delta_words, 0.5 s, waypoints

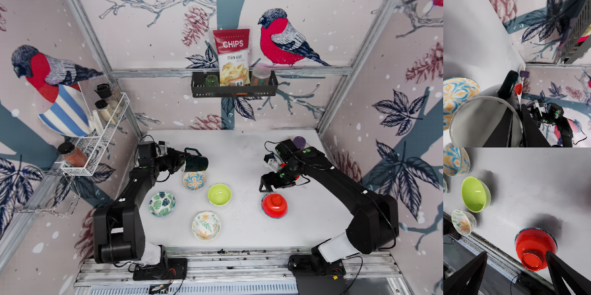R 200 722 388, -37 93 2, 87 33 37, 88. L -156 666 511, 71 38 59, 35 -92 17, 10. Camera 881, -1 76 65, 100 1 0

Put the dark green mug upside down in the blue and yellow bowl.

R left 53 up 45 away 44 tipaway 4 cw 8 tipleft 28 open 1 L right 54 up 65 near 20 tipaway 11 ccw 3 tipright 20 close 7
